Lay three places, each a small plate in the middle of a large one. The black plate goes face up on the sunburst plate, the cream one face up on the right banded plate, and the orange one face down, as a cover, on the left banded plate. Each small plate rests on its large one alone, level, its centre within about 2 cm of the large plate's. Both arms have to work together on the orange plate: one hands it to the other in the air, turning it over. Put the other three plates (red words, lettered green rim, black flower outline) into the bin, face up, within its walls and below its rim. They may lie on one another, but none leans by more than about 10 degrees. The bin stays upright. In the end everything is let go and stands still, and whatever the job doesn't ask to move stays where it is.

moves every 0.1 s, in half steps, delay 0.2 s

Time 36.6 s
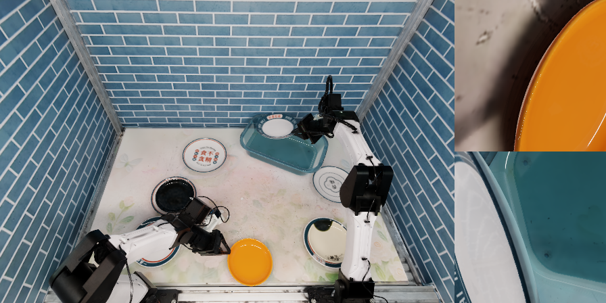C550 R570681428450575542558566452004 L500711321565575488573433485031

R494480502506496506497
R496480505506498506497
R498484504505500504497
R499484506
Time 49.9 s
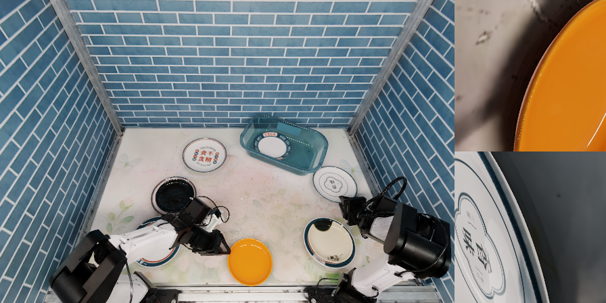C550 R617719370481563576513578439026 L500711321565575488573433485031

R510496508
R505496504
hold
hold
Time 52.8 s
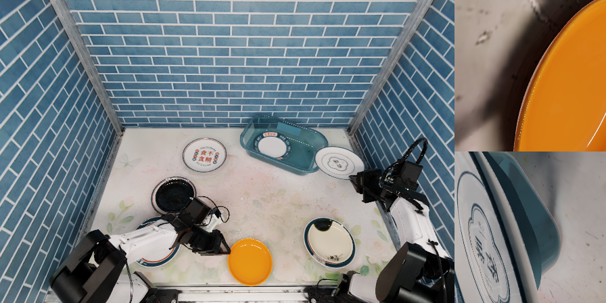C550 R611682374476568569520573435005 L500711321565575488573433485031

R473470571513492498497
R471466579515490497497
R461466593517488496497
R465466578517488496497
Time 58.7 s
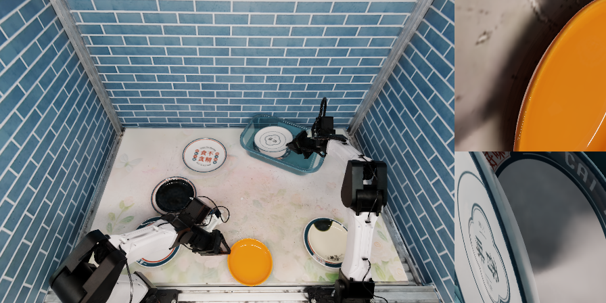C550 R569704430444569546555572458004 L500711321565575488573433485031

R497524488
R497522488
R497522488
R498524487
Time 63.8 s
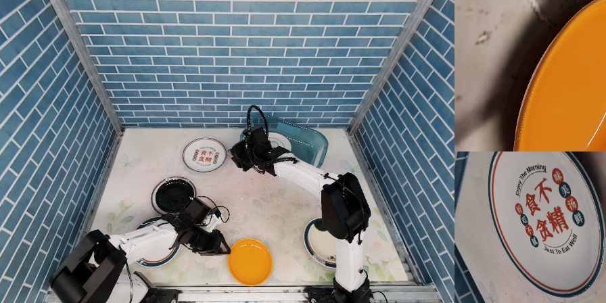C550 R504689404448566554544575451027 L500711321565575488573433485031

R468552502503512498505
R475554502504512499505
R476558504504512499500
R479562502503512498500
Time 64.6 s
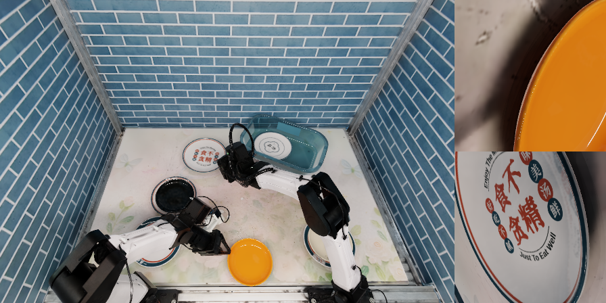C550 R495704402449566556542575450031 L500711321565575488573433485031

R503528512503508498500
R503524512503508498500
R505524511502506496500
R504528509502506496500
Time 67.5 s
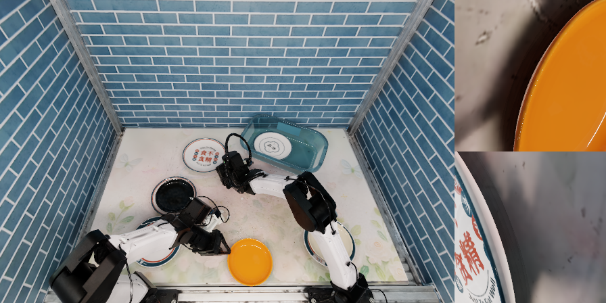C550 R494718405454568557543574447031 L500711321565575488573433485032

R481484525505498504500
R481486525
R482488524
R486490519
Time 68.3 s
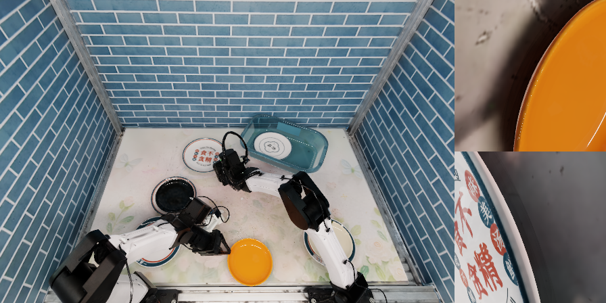C550 R491718409453566559541576449026 L500711321565575488573433485032

R496488508
R496490505
R499496503
hold
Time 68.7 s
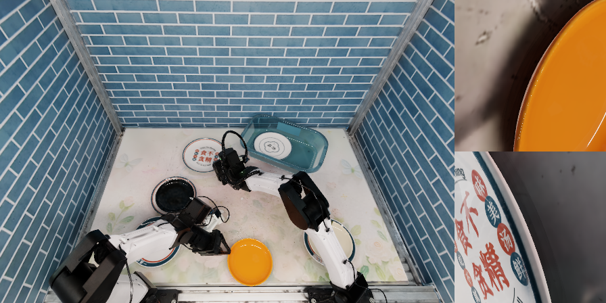C550 R490717410452565559541576450026 L500711321565575488573433485032

hold
hold
hold
hold
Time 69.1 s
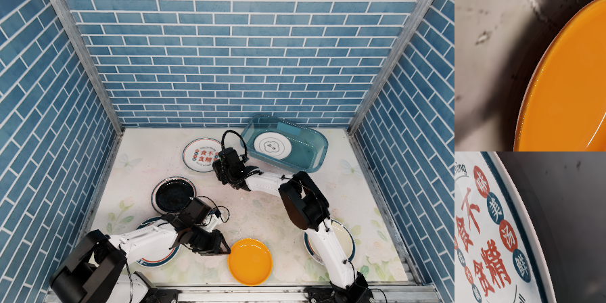C550 R490717409452566558542575450026 L500711321565575488573433485032

R500498500501500502474
R500500500500500500474
R500498500501500502492
hold
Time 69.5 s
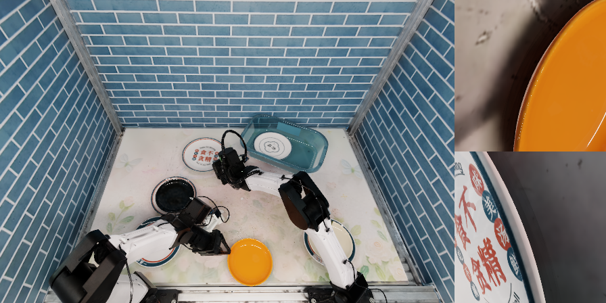C550 R490717409452566558542575450005 L500711321565575488573433485032

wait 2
R500472500
R500446500
R500404500
R499362498
R501320497
R499328503507500507496
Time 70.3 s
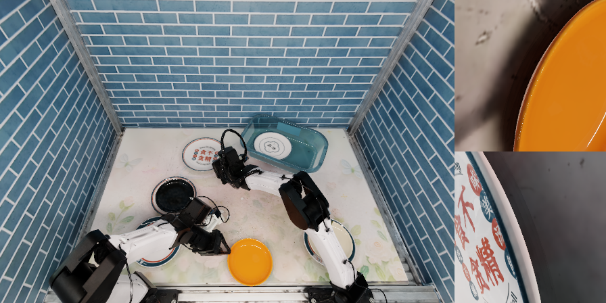C550 R490716409454569556544573447005 L500711321565575488573433485032

R497348507512502511496
R497336507512502511496
R511322509510500508496
R512336511510500508496
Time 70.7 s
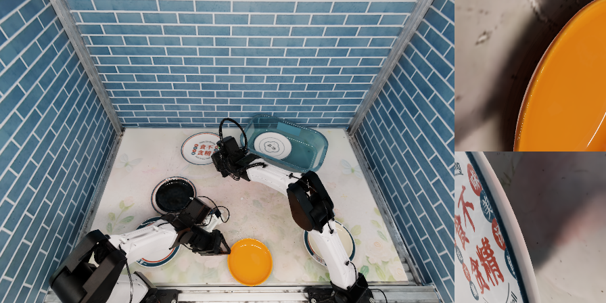C550 R490704408455571554545571446005 L500711321565575488573433485032

R523318516513500508496
R525356509512500507496
R547378519509498503496
R565402526507496500496
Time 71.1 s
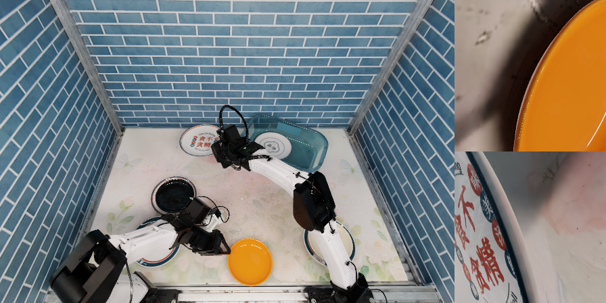C550 R491689410454571554546571446005 L500711321565575488573433485032

R583408534506494498496
R565406529510496501496
R562412528511494502496
R560422522510490501496
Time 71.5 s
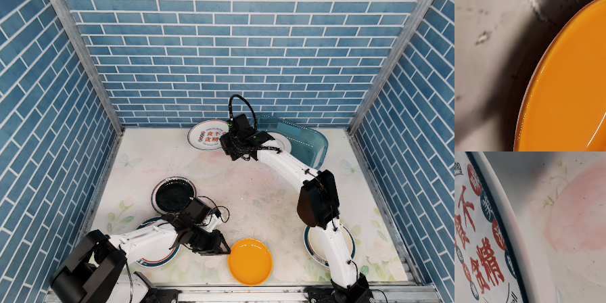C550 R505685417458574552549567444005 L500711321565575488573433485032

R568424522508488502496
R550422517509488503496
R560424522511492502496
R567428521511490502496
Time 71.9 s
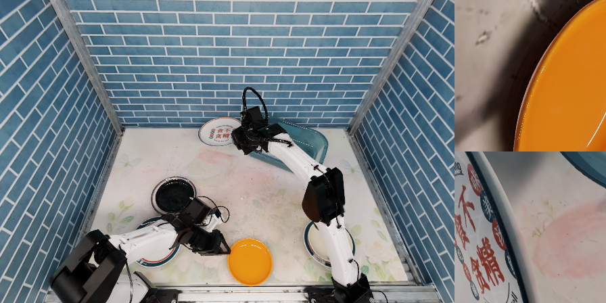C550 R513684419458577548553564444005 L500711321565575488573433485032

R573436519508488502496
R557436513508490504496
R559432513511490505496
R560436511511488505496
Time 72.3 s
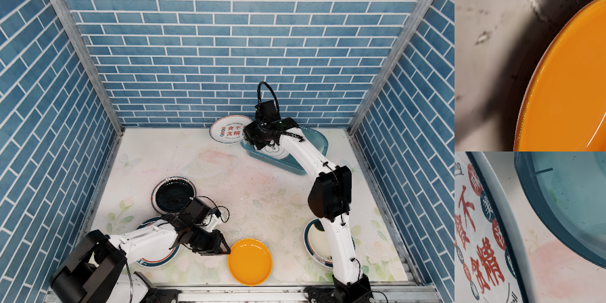C550 R527683424459579546555562444005 L500711321565575488573433485032

R570438508508486504496
R551436505509488506496
R559434506511490505496
R561440505509488506496
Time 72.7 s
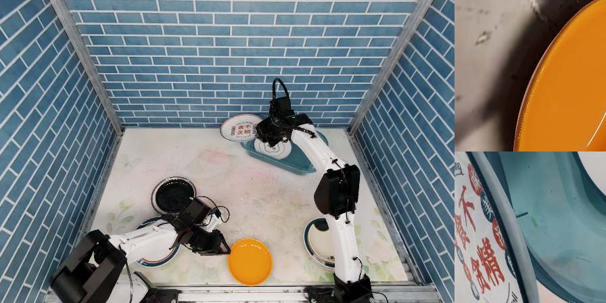C550 R537683426458580543557560444005 L500711321565575488573433485032

R570442501509486506496
R550440500510488508496
R558448497509488506496
R559448492507486507496
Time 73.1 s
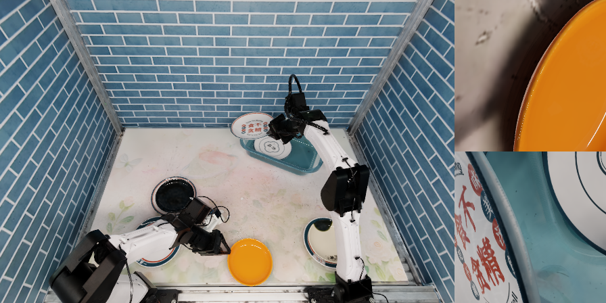C550 R549682427457580542558560445005 L500711321565575488573433485032

R564448491508486509496
R548446492509488511496
R543454493511490509496
R531460489511488509496
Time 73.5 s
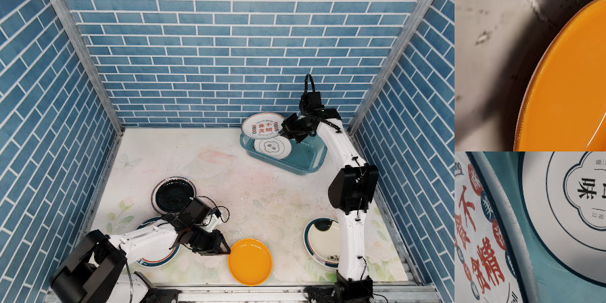C550 R561682428456580540559560446005 L500711321565575488573433485032

R523464487508488509496
R514458486511488509496
R512450489511490509496
R511452488511492509496
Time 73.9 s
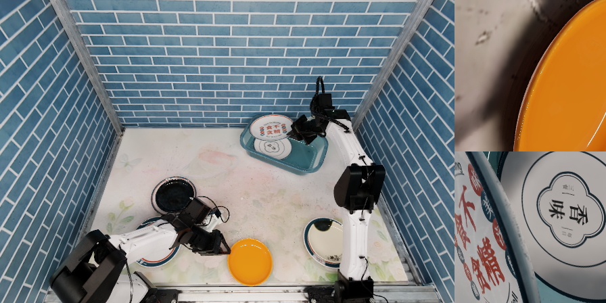C550 R567684428454580539560560447005 L500711321565575488573433485032

R511448491511492509496
R507450488511492509496
R505448489511492509496
R505452489511494509496
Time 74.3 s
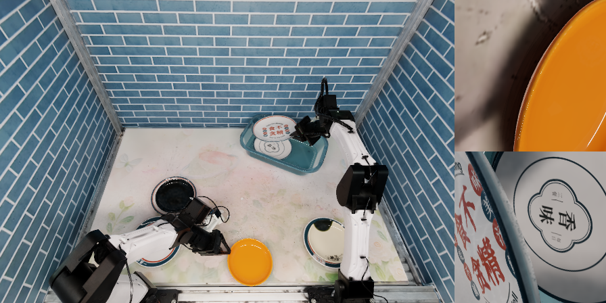C550 R571685427453580538560560448005 L500711321565575488573433485032

R501450490511494509496
R495450489510494508496
R492440491513494508496
R490438492513494508496
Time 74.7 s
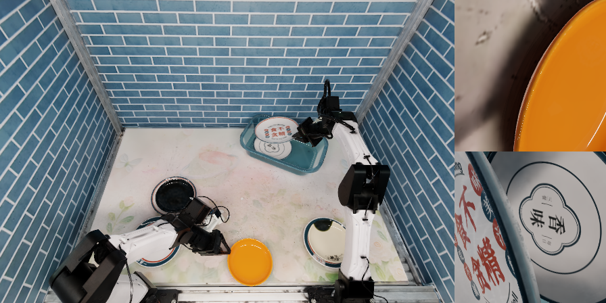C550 R573687427453580537560560447005 L500711321565575488573433485032

R490438492513494508496
R490438492513496508496
R491440494512496507496
R494450494511498505496
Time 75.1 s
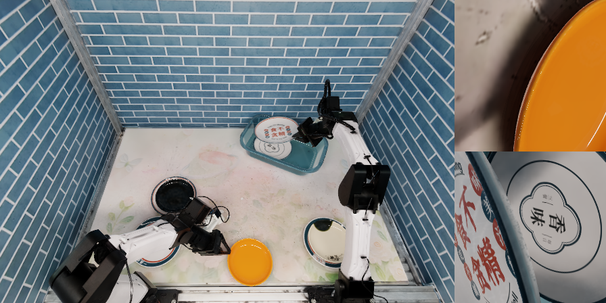C550 R572686427451579537560561449005 L500711321565575488573433485032

R497470499507498503496
R501494502
R502510503
R503514505
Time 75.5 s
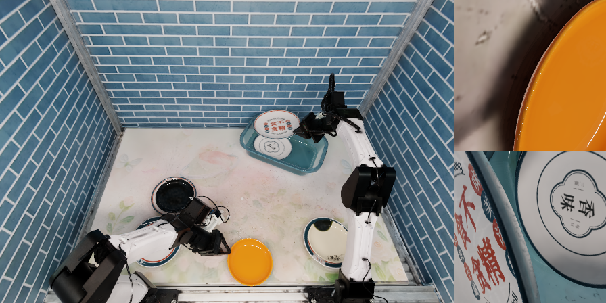C550 R571678426449576541559566453005 L500711321565575488573433485032

R501514504
R501514504
R501512504
R501512504
R501512504
R501512504
R501512504
R501510502
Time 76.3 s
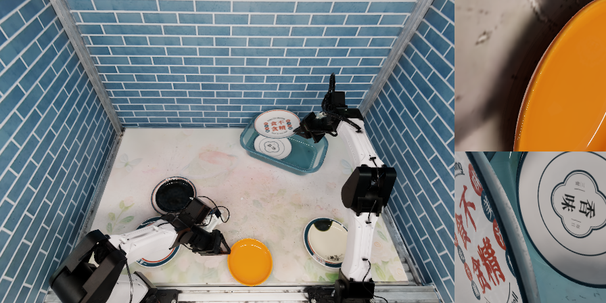C550 R571678426449576541559566453005 L500711321565575488573433485032

R500506500
hold
hold
hold
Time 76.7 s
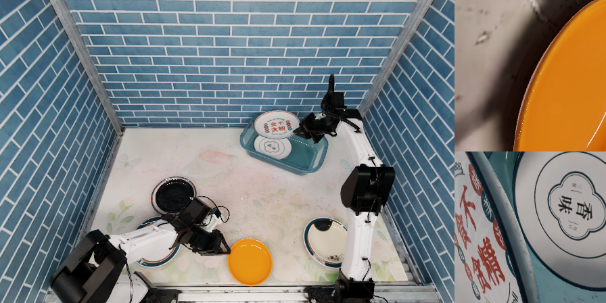C550 R571679426449576540559565453005 L500711321565575488573433485032

R502522499 L503514498
R501546497498502501496 L507530496
R501574497 L513534494
R501574494 L516534492
R501538502507502503496 L518520498
R501518509513502501496 L521516503502496499493
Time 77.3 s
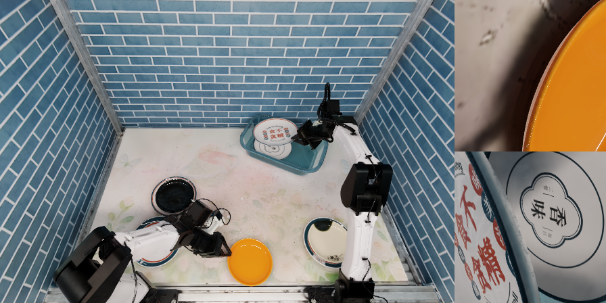C550 R571693425449578535559562449005 L502715319565574486573433484032

R501506512514502503496 L519520504500496500493
R501508509511502502496 L517522501499496503495
R501506504508502502496 L514522500
R501504502507502503496 L508514502
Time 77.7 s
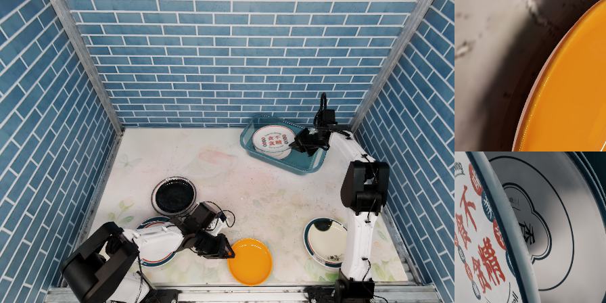C550 R571701426449578537560563450005 L505716319566574486572432484025

R502506499 L503512505
R501506497 L501510504
R501506497 L499510503
R501506497 L498510501
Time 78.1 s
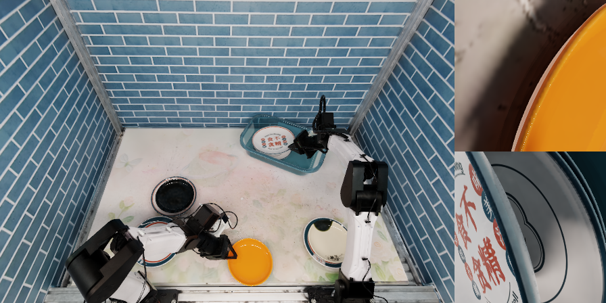C550 R571703426449577539560564452005 L507717319566574486572433484025

R501510494 L498510501
R501512494 L497510499
R500508493 L497508499
R501502494 L497504499
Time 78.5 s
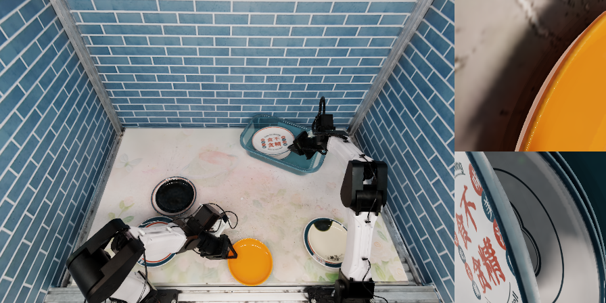C550 R571705427449576540560565452005 L507718319566574487573433484025

R500502493
R502502492
R502502492
R502500492
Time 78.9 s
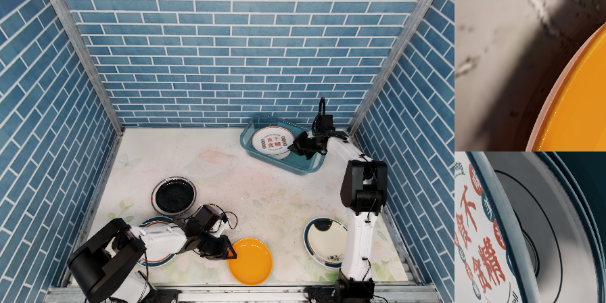C550 R571705427449576540560565453005 L506718319565575487573433485025

R502498492
R502498492
R502496492
R502496492
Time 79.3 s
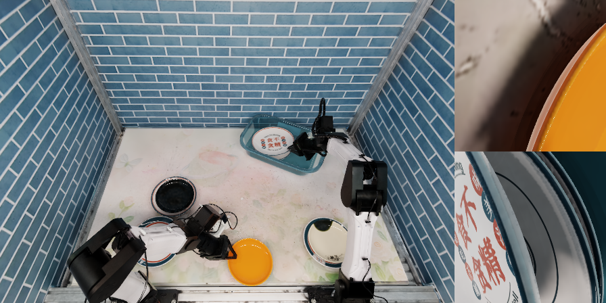C550 R571706427448575541558566452005 L506718319565575487573433485025

R501496494
R501496494
R499498496
R501498497
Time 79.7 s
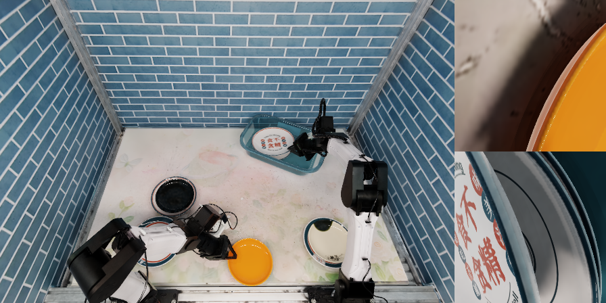C550 R571706426448575540558566452005 L506718319565575487573433485025

hold
hold
hold
hold
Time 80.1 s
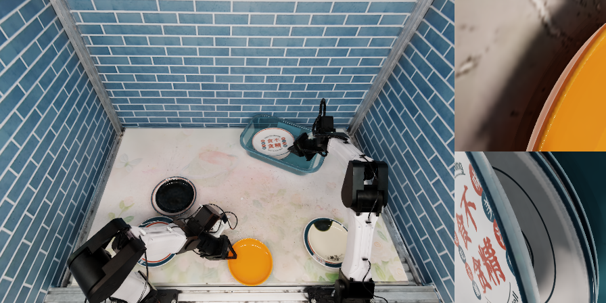C550 R571705426448576540558565451005 L506718319565575487573433485025

R501498502502500499514 L500500500500500500475
R501498502502500499512 L500500500500500500475
R500498500502498499509 L502500499499500498491
hold
hold
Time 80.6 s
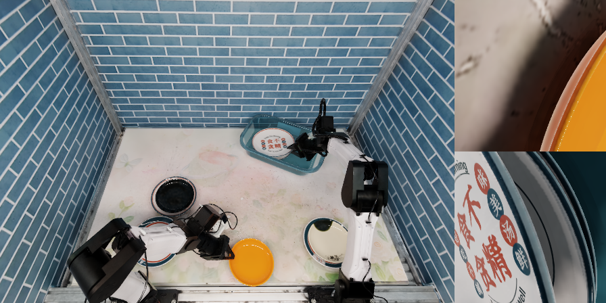C550 R572706426448576540558565451016 L506718319565575487573433485004

hold
R502508499 L496492512509500499496
R507520496 L492484524518498498496
R513516491 L485472543531498496496
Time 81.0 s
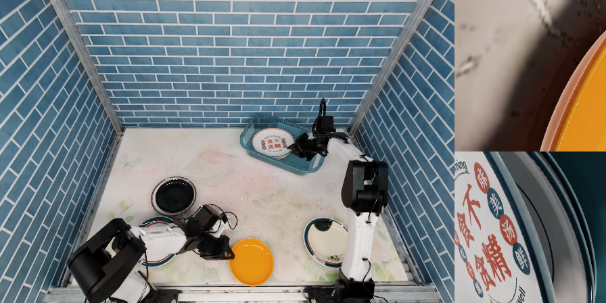C550 R572705426448576540559565452016 L506718319565575487573433485004

R518506491 L479460562543496496496
R522484493 L477450578553496493496
R522466493506500501500 L477446580558498493496
R504446485512494499500 L475448579559498495496
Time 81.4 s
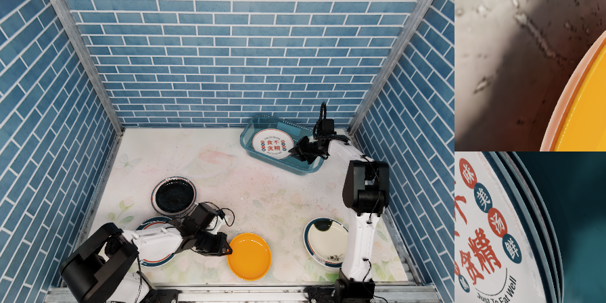C550 R574708423449577538559564450016 L503714326567574500572435477004

R490438473514490496500 L478448579559498495496
R484458472509488496500 L488454565549500494496
R481454474511488495508 L493454562546500493496
R474456472512484492508 L495452561546500493496
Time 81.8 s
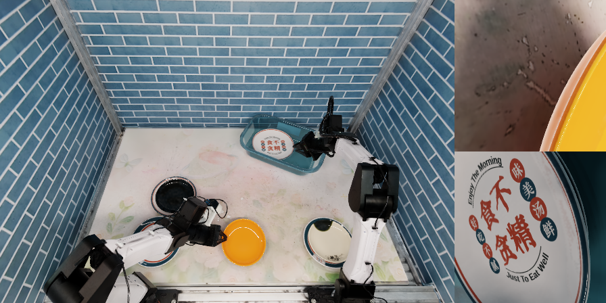C550 R576695421450574545561567458016 L499709335567572517573440466004

R467454464513482491505 L491446566550500493496
R474470472507486493500 L494448557543500493496
R472468468515484490506 L493442565549500491496
R468474463520482487506 L491436573554498491496
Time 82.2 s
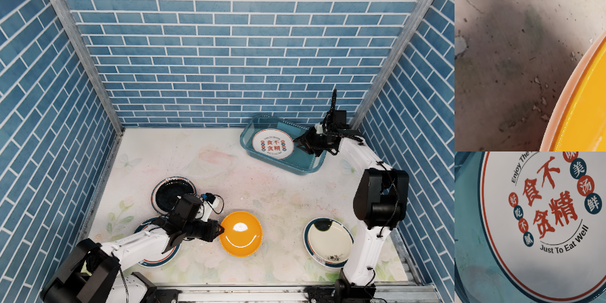C550 R572682418449571549567568471025 L496705341568568528572446457004

R472490468517484489500 L491440566549498491496
R466490474527482487506 L491430573557498491496
R467498479535480484506 L488422580563498490496
R462512468538478482509 L483414590570498490496
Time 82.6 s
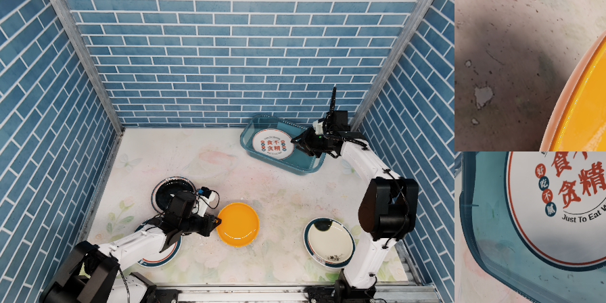C550 R568677412448569551571568482032 L494702347568563537572451451004

R457508471546476482506 L482410596574496489496
R456500477551476483509 L484408595575498491496
R455494479554476483506 L484410592575500491496
R455492479556478482509 L483406590575500491496
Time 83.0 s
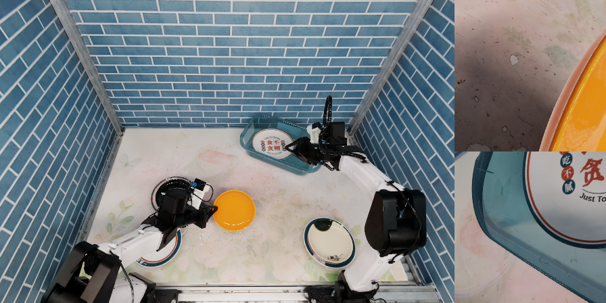C550 R561679403447564555578563502043 L490695357568550554573463443004

R455492479557480484507 L485398589577500490496
R454490478557480484510 L485392587580502490496
R456490477558482486506 L484386585582502489496
R456488477560482486509 L485378587584500490496
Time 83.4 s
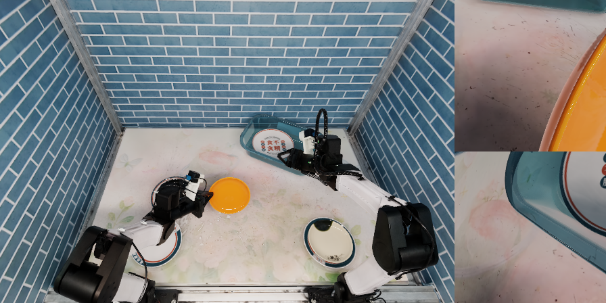C550 R554679395444554562580554526054 L486691368567535566574475438004

R455486475560484486507 L485368589589500489496
R453482473560486489510 L492374568575502491496
R452480472561486491507 L496388541560502493496
R453478469562488492510 L502404518547502495496
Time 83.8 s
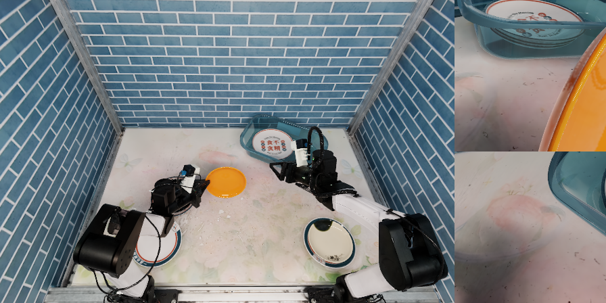C550 R546679387440542567579539547066 L482686379567517573575488434004

R453478469563488494507 L503422512537502497496
R453476466564490496510 L502432513531502496496
R453472466564492498507 L501438512527502497496
R469474482548498500500 L501444512524500496496
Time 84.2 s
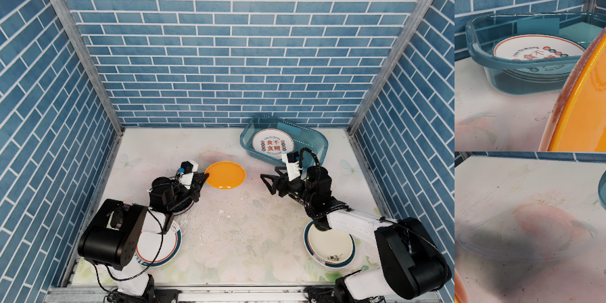C550 R538678379434527570575521563078 L483681380568509573574494433004

R474482486543500500507 L498458508518498498496
R478490488539502501507 L498474504511498498496
R475502481534500501500 L497486502
R478506486526500499500 L497492502
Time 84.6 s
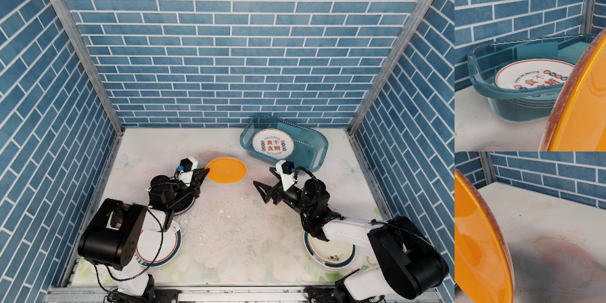C550 R532674373431511571572505569088 L483675381568502573573500432004

R485498503518502502500 L497496502
R488496518511504502500 L498496501
R487504523504504502500
R483506525
